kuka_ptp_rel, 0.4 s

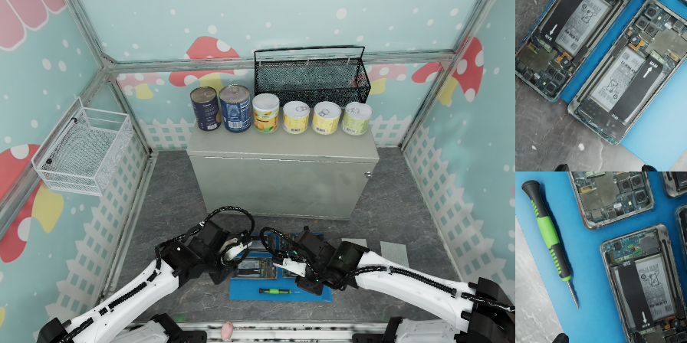R joints 55 77 52 -46 -2 -17, 165 -66 104, 17 28 -94, 94 -33 7, 36. L joints -39 62 45 -47 1 19, 198 146 120, 31 -29 -90, -81 -57 -10, 39. Camera -91 35 908, 62 3 -78, 2 -100 -3

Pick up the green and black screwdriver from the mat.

R: PTP_REL {A1 1.86, A2 6.40, A3 3.90, A4 -1.11, A5 -1.34, A6 -4.59}
R: GRIP(35.7)
L: PTP_REL {A1 -0.73, A2 -5.22, A3 -2.54, A4 2.16, A5 -1.17, A6 -7.17}
L: GRIP(40.0)
